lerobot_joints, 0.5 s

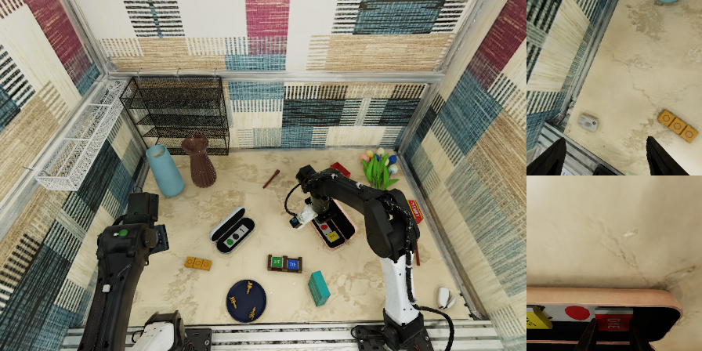R joints 26 123 94 -60 12 -89, 384 -157 23, 8 -19 -98, 91 42 -1, 29. L joints 4 56 60 -69 -23 -12, 205 383 207, 35 42 -84, 40 -87 -28, 71. Camera -108 54 875, 63 0 -77, -1 -100 -1
{"right_j1.pos": 26.3, "right_j2.pos": 123.5, "right_j3.pos": 93.6, "right_j4.pos": -59.6, "right_j5.pos": 12.5, "right_j6.pos": -89.1, "right_grip.pos": 31, "left_j1.pos": 3.5, "left_j2.pos": 55.8, "left_j3.pos": 60.1, "left_j4.pos": -69.4, "left_j5.pos": -23.5, "left_j6.pos": -11.7, "left_grip.pos": 77}

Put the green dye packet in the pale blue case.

{"right_j1.pos": 26.4, "right_j2.pos": 122.8, "right_j3.pos": 92.8, "right_j4.pos": -59.8, "right_j5.pos": 12.5, "right_j6.pos": -88.9, "right_grip.pos": 48, "left_j1.pos": 3.5, "left_j2.pos": 55.8, "left_j3.pos": 60.1, "left_j4.pos": -69.4, "left_j5.pos": -23.5, "left_j6.pos": -11.7, "left_grip.pos": 78}
